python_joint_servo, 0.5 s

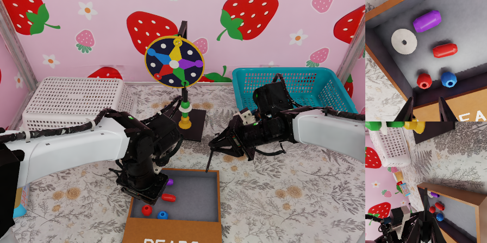R joints 17 98 62 -20 -44 52, 348 -81 132, 18 78 -60, -28 -54 -79, 14. L joints -43 100 70 -59 0 -17, 227 90 79, 2 -3 -100, -44 -90 2, 34. Camera -119 0 714, 69 1 -73, 1 -100 0
right.servo_j([0.290, 1.717, 1.085, -0.357, -0.769, 0.909])
right.gripper.move(0.014)
left.servo_j([-0.749, 1.747, 1.229, -1.029, 0.002, -0.296])
left.gripper.move(0.034)

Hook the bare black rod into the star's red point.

right.servo_j([0.290, 1.717, 1.085, -0.357, -0.773, 0.913])
right.gripper.move(0.000)
left.servo_j([-0.752, 1.757, 1.225, -1.042, -0.008, -0.279])
left.gripper.move(0.035)
